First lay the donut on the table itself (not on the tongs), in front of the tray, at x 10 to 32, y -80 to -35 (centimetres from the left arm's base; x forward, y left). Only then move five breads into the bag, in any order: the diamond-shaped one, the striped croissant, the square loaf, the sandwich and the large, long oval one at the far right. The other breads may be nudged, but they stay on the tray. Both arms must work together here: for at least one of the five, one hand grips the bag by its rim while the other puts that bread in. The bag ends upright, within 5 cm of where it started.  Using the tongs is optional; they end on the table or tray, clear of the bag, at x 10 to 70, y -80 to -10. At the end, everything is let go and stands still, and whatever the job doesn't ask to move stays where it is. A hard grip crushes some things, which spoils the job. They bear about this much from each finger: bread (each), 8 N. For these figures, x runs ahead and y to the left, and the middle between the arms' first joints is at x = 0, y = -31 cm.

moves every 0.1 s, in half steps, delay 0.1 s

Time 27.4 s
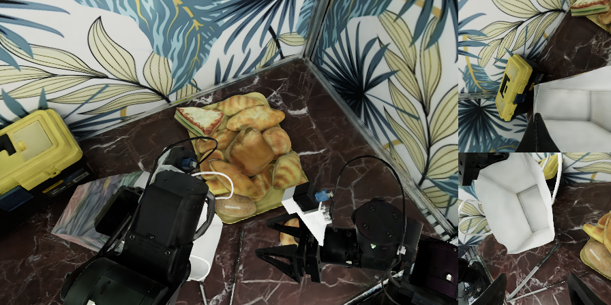C563 R512629275409538518534544583063 L458610289452557567565574484002

R491430505505504522500
R494432504506504520500
R494434504508502520500
R494434504509502518500
R496442503509502518500
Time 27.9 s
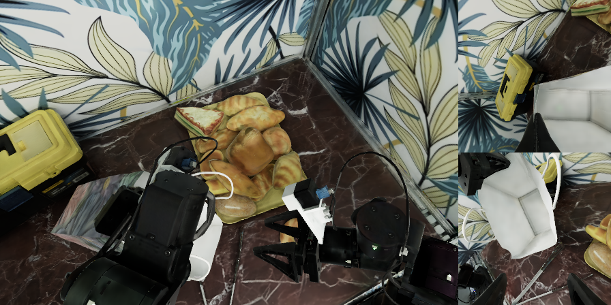C563 R511626275408535519534548581063 L458610289452557567565574484002

R497462501506502512500
R500486500
hold
hold
hold
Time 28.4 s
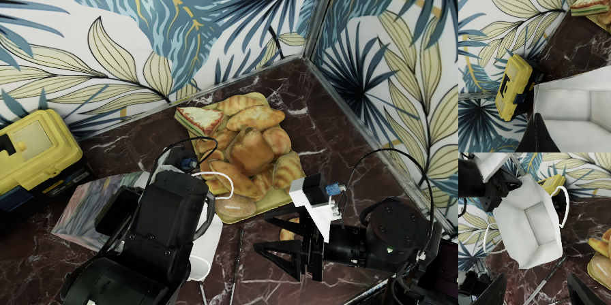C563 R511619275406528521532547582063 L458610289452557567565574484002

R497510501506484492526
R496518500514470485526
R498532532525460472514
R497552556530452461500
R502564583532452456500
